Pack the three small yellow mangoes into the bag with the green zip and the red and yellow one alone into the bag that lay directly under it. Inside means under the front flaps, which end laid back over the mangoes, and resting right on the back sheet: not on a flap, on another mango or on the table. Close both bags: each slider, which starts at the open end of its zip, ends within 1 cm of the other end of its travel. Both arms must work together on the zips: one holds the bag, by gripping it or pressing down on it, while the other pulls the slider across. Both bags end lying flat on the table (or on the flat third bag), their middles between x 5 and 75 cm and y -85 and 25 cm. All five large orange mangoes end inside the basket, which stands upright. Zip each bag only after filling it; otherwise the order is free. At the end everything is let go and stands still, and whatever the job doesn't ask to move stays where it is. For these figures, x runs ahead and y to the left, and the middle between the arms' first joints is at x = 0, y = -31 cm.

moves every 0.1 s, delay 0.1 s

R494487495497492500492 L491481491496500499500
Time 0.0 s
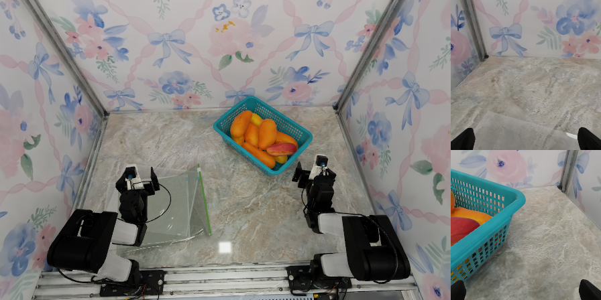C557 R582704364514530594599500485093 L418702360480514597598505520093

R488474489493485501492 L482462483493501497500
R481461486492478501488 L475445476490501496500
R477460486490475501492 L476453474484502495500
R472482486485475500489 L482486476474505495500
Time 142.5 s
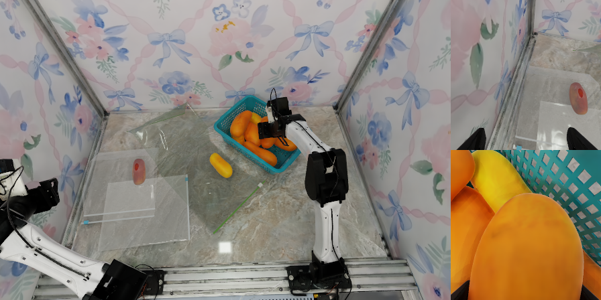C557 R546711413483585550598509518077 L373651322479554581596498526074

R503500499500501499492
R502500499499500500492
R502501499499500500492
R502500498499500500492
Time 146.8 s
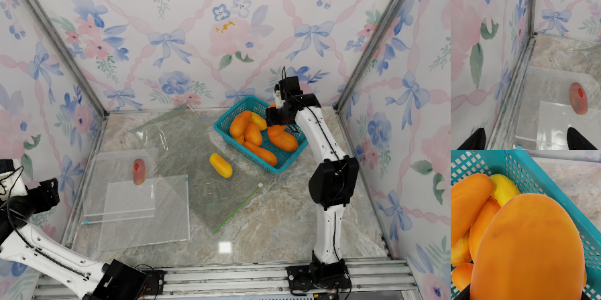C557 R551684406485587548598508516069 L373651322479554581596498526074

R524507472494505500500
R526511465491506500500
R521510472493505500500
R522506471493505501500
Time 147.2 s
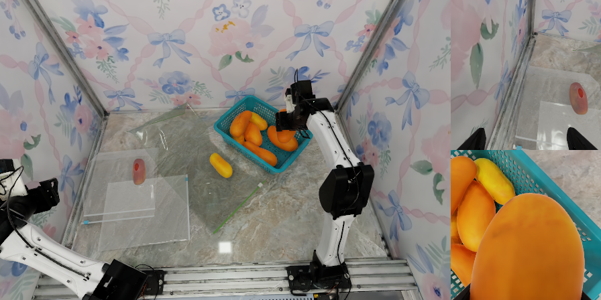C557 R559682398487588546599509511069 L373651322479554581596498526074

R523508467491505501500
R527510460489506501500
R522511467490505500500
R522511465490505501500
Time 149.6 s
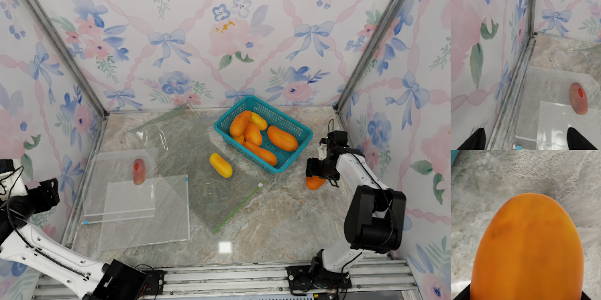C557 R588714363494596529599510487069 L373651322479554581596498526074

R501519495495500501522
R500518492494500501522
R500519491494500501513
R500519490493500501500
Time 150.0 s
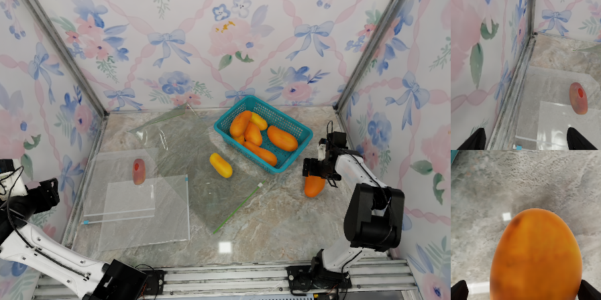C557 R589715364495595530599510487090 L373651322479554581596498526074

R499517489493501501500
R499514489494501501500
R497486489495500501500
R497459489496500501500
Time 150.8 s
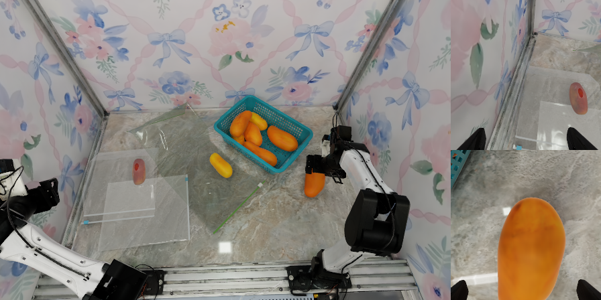C557 R588703362494596529599510487090 L373651322479554581596498526074

R461456519513498499500
R461471524511499498500
R470478525510501497500
R473480532511503496500
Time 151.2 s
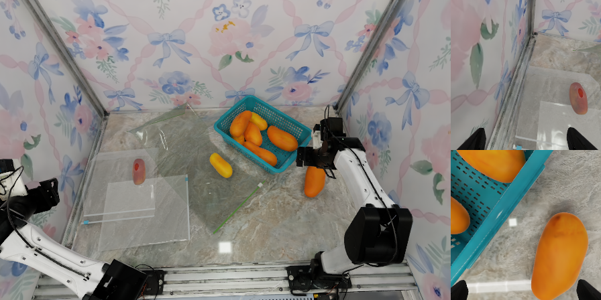C557 R575692365491592537599511495090 L373651322479554581596498526074

R473483537512503496500
R470484540513503496500
R479483533512504497500
R478481534513504497500
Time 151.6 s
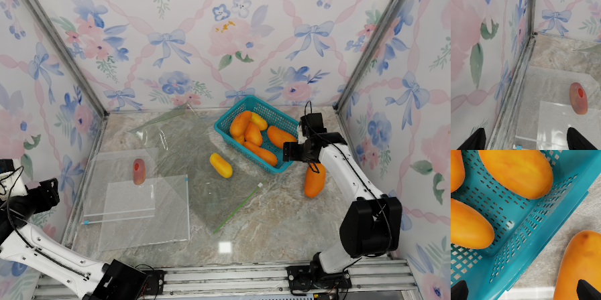C557 R565693371493591541600509497090 L373651322479554581596498526074

R476479536513504497500
R468480540514502497500
R475481533513502498500
R477481532513503498500
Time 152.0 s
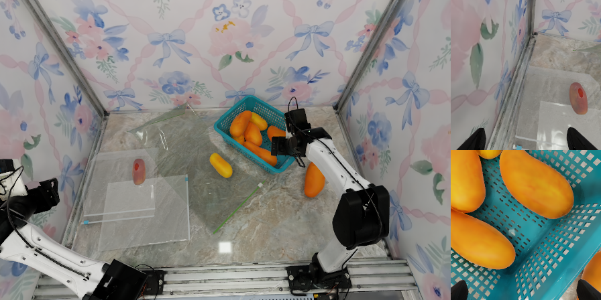C557 R556693378495589546600507499090 L373651322479554581596498526074

R476480535513503497500
R468478541514503497500
R473480533512502498500
R474481531512503498500
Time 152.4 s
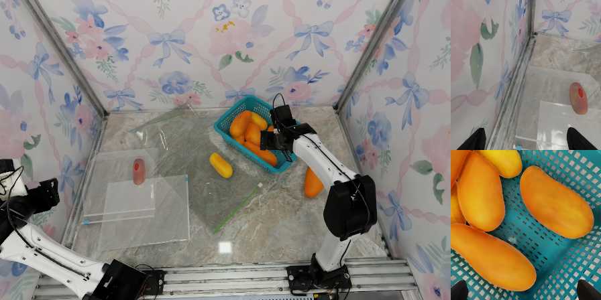C557 R546693386496586550600504500090 L373651322479554581596498526074

R474480533513503498500
R467479538514502498500
R473481531512502498500
R474482530512502498500
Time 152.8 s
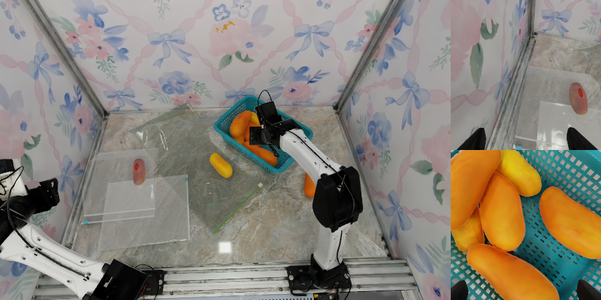C557 R537693393497583555600502502090 L373651322479554581596498526074

R474481532513503498500
R470480535513503498500
R475482528512502499500
R480487522510503499500
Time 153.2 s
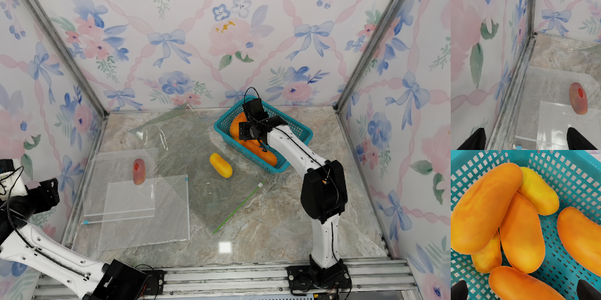C557 R528693400499580560600499503090 L373651322479554581596498526074

R486490519509503500500
R485490521509504500500
R485491519508503501500
R486490517508503501500
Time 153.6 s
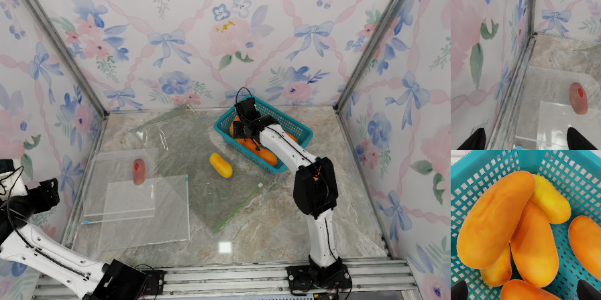C557 R524695404500579561600498503090 L373651322479554581596498526074

R488488515508503501500
R489486514508503501500
R489486514508502501500
R489486514508502501500
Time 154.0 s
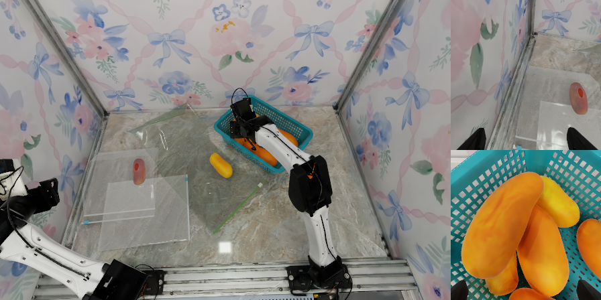C557 R521697405500579561600498503090 L373651322479554581596498526074

R489487514508502501500
R491486513508502501500
R492485511508503501500
R494483510508503501500
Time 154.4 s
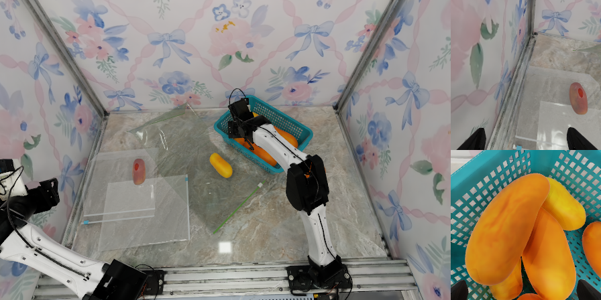C557 R520699407500579562600497503090 L373651322479554581596498526074

R494482510508503501500
R494482510507502501500
R494482509507502502500
R495485507506502501500
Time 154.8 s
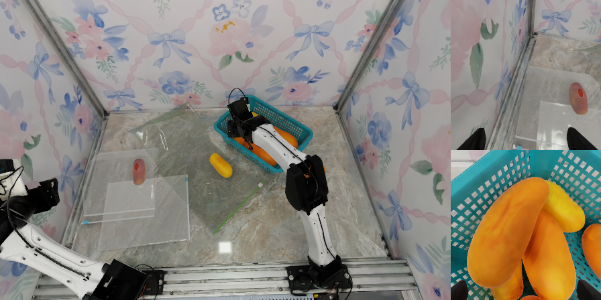C557 R519697408501577563600497502090 L373651322479554581596498526074

R498491504504502501500
R500494502
R501496502
R501498501
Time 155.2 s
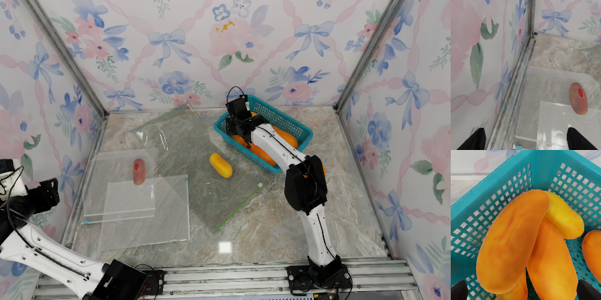C557 R518695409501575567600498500090 L373651322479554581596498526074

hold
hold
hold
R499508509503506501500
R498518517507513502500
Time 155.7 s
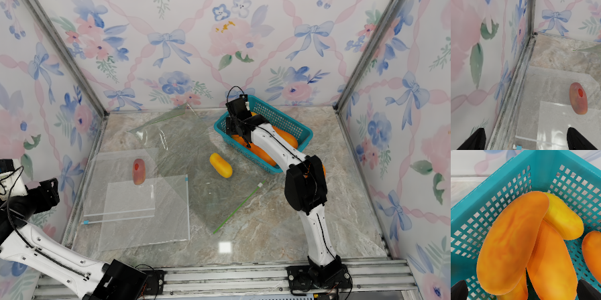C557 R518695409501574567600499500090 L373651322479554581596498526074

R498526525508515502500
R499534527506514501500
R503532528504509501500
R506526528503505501500
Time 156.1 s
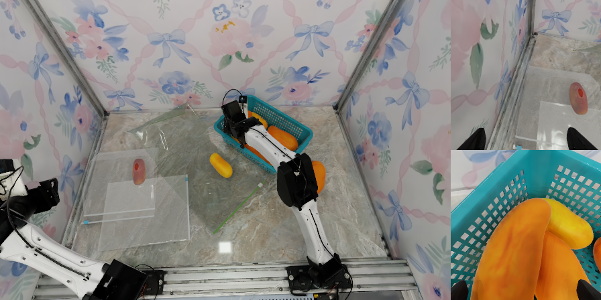C557 R517703416508570571599501488090 L373651322479554581596498526074

R509523529502503500500
R512527529
R512524520
R510519508497500498500
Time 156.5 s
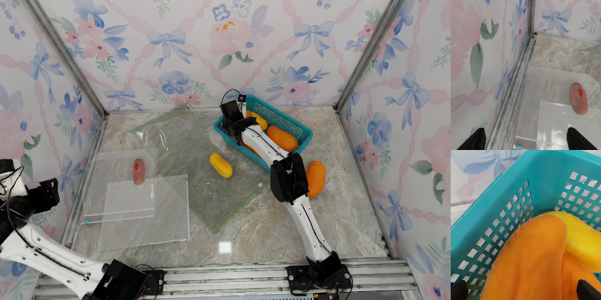C557 R516709425510567574599504484090 L373651322479554581596498526074

R505510501497499498500
R502504500
R502505499498498499495
R502508498497498499495
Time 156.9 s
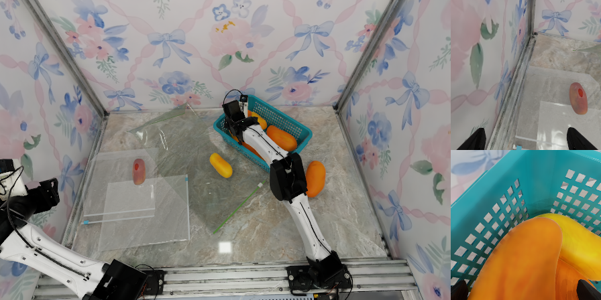C557 R518710427511567574598503483088 L373651322479554581596498526074

R502510498497498499492
R502509498497499499492
R503509498497499499492
R503508498498500499492
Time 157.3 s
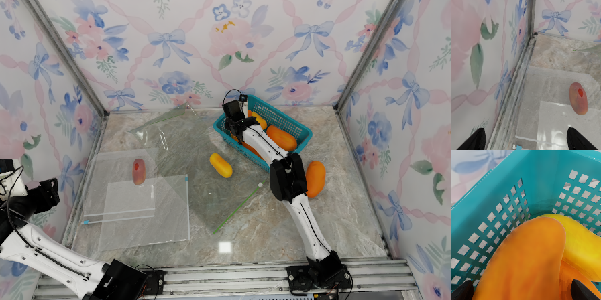C557 R518710427510567574599503485079 L373651322479554581596498526074

R503508498498500499492
R503506498498501499492
R503504499499501499492
R503503499499501499492
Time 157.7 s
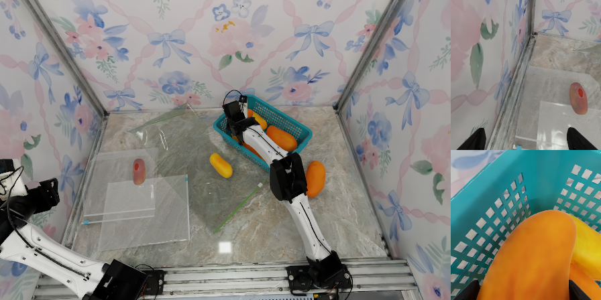C557 R518711427509568573599503485068 L373651322479554581596498526074

R503503499499501499492
R503503499499501499492
R502503499499501499492
R502503499499500499492
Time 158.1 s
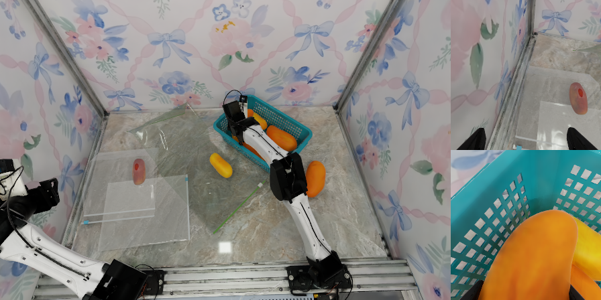C557 R518711427509568573599503485061 L373651322479554581596498526074

R502503499499500499495
R502503499499500499506
R501489494
R501476489
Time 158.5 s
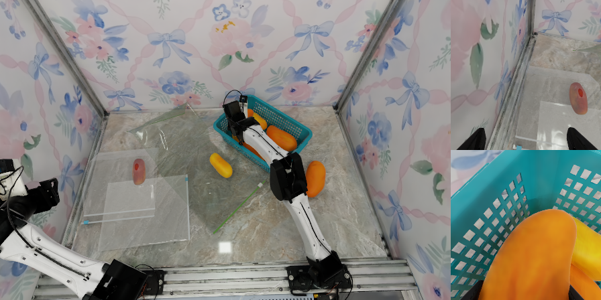C557 R518711427510568573599502485061 L373651322479554581596498526074

R501458487500500500500
R501440486502499500500
R500420489505498501500
R497423494508498503500
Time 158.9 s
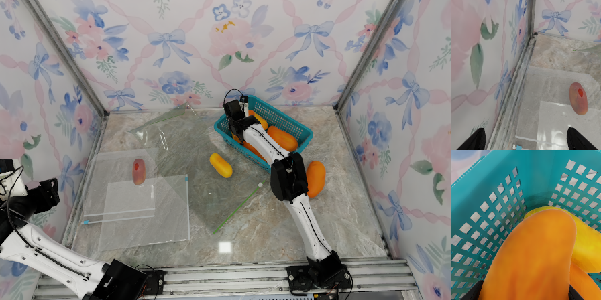C557 R519710424512571569599499485061 L373651322479554581596498526074

R495429499511498504500
R494422499512498505500
R493431501511498505500
R493437502511498505500
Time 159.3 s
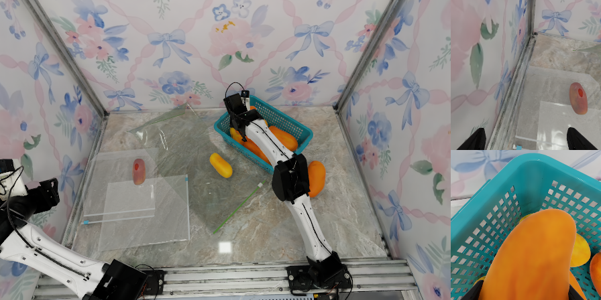C557 R520700423511571569599498486060 L373651322479554581596498526074

R493454502510498504500
R494468500507499503500
R493466501508499504500
R493462502509499505500
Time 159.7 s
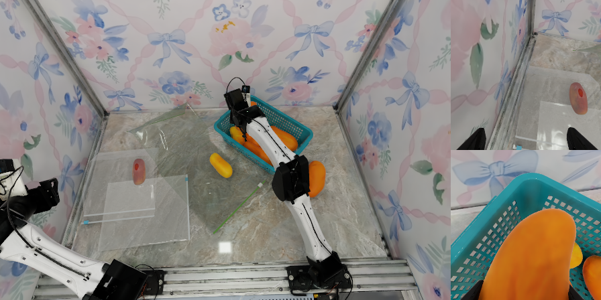C557 R520695423511570570599499486060 L373651322479554581596498526074

R493463503509499505500
R494465503509499504500
R495473503507499504500
R496486503504500502500
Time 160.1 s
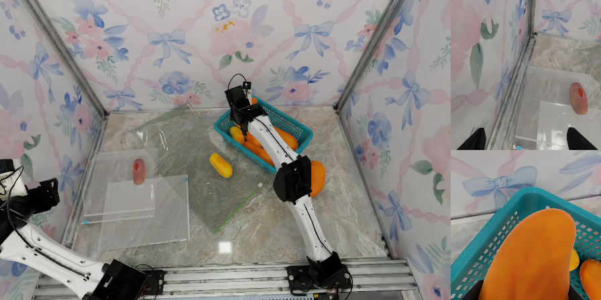C557 R520688423509566574599502486060 L373651322479554581596498526074

R497501501
R498509500
R498515499497500499500
R498516499497500499500
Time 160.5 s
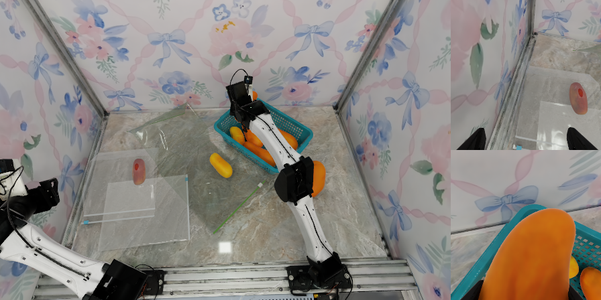C557 R520682424507563578599505487060 L373651322479554581596498526074

R498515499497500499500
R498514499497499499500
R498510500
R499510500
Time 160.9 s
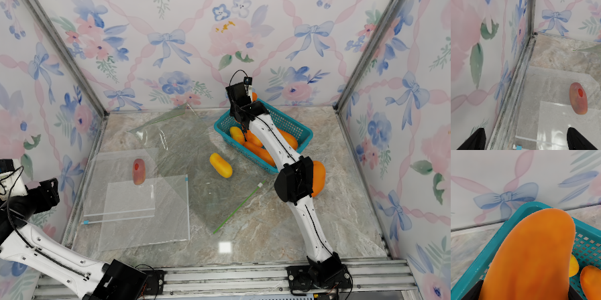C557 R519684424507564577599505487060 L373651322479554581596498526074

R499507501
R499506501
R499503501
hold
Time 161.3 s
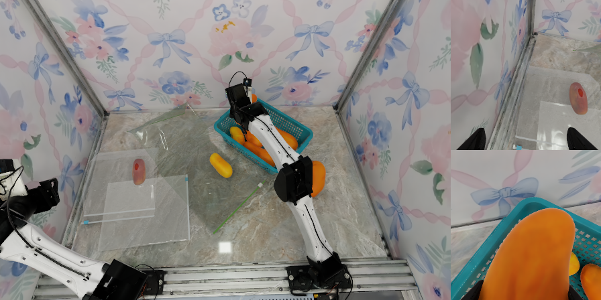C557 R519686423508565576599504487060 L373651322479554581596498526074

hold
hold
hold
R508499493500492500500
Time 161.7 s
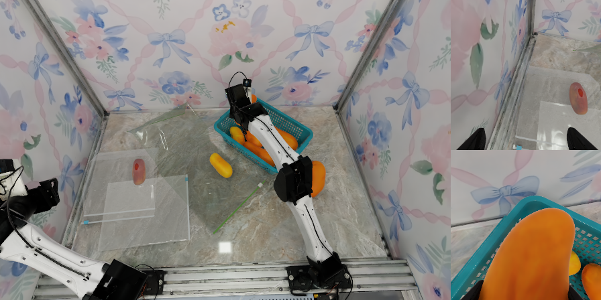C557 R519686423507565576599504487060 L373651322479554581596498526074

R516499485499484500500
R524492478499478501500
R526462486506475506500
R525447492510473508500
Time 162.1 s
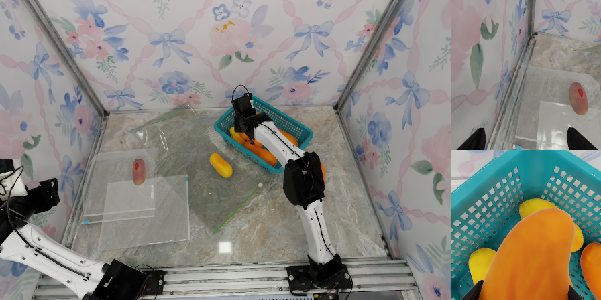C557 R524699415500575566600499501060 L373651322479554581596498526074

R521451489510471507500
R517465483507469506500
R515476478504469504500
R516480476502468504500
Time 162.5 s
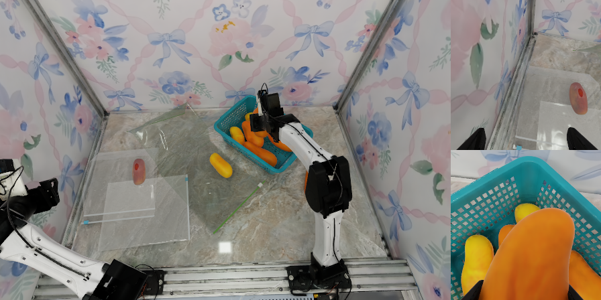C557 R535692411479572566597506525060 L373651322479554581596498526074

R516478475502468503500
R516479473502468503500
R515482469501467503500
R513492468500469503500
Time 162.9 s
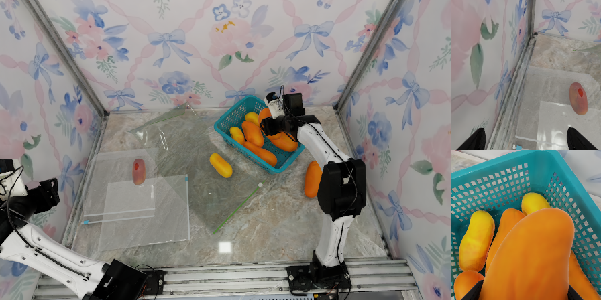C557 R544691407460572557587509549060 L373651322479554581596498526074

R511499467499470503500
R506512472500478503500
R501525476500485503500
R499532480499491502500
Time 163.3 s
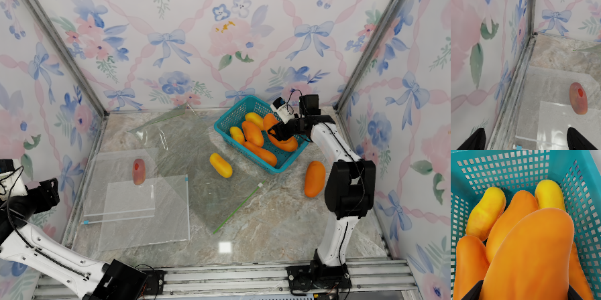C557 R550695401448573545573511567059 L373651322479554581596498526074

R499529489502494502500
R499525499505496502500
R500517502505497503500
R501519502504498503500
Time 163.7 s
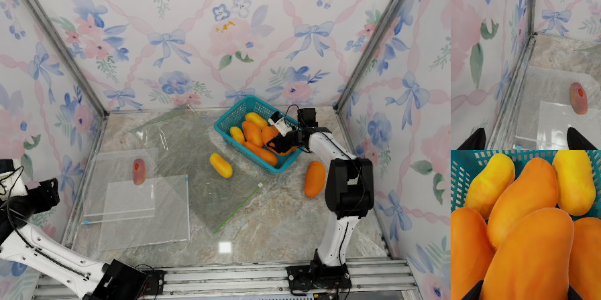C557 R549707397446574540569512571059 L373651322479554581596498526074

R501519502503499503500
R502513501502499502500
R501509500
R501505498499499502514
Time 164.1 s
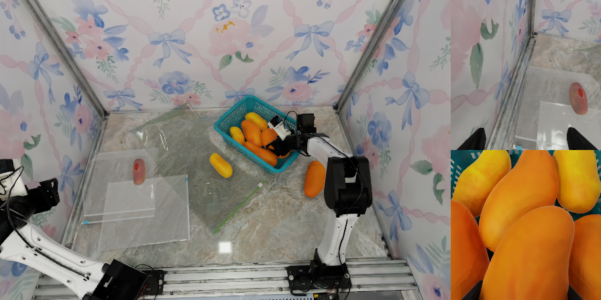C557 R550712398445572543569510572059 L373651322479554581596498526074

R501503496499499502513
R500503495498499502509
R500502495
R501501496
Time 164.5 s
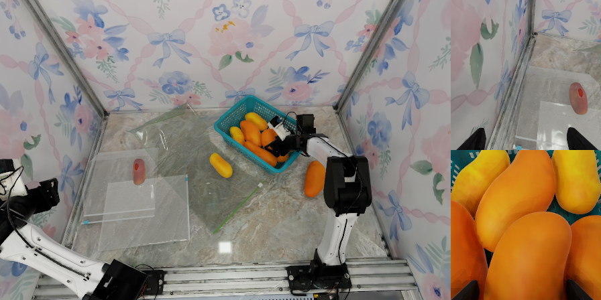C557 R550713398444571543569510572071 L373651322479554581596498526074

R501502496
R504480494
R506459491
R504437493
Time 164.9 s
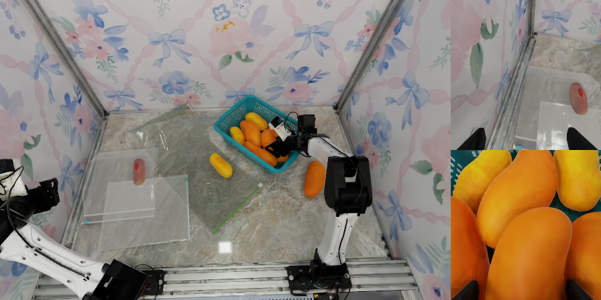C557 R550713397443572541568513572072 L373651322479554581596498526074

R502416498503500500500
R499428499505499500500
R494446498502503498500
R489466495497506496500
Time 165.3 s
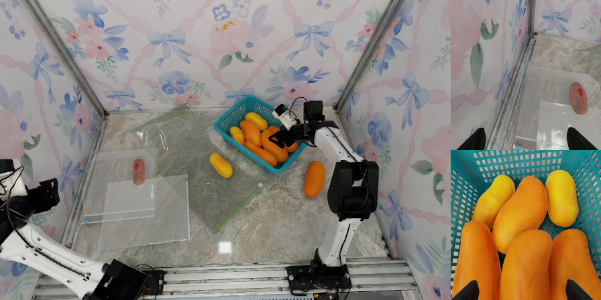C557 R551695398443570543568512572072 L373651322479554581596498526074

R487476499494513492505
R484477503494518489505
R485482505494522486506
R489487506494525485500
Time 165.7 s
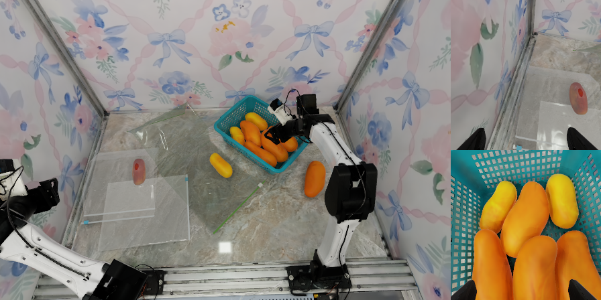C557 R546690398451576543575511566077 L373651322479554581596498526074

R493493507493526485505
R494500508492527484500
R496505506491528484505
R497504504492528483500
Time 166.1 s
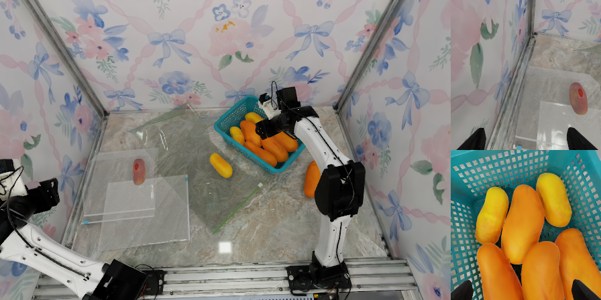C557 R538688401473585546588503548083 L373651322479554581596498526074

R497505502494523487500
R499506501497517490500
R500507500498512493500
R500504502500509494500
